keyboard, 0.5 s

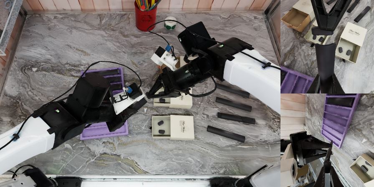R 29 524 227, -77 61 -19, 57 79 22, 10. L -34 578 202, 66 69 30, 42 -1 -91, 20. Camera 693, -1 92 40, 100 1 0

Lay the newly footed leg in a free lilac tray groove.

R> x10 L> d1 x20
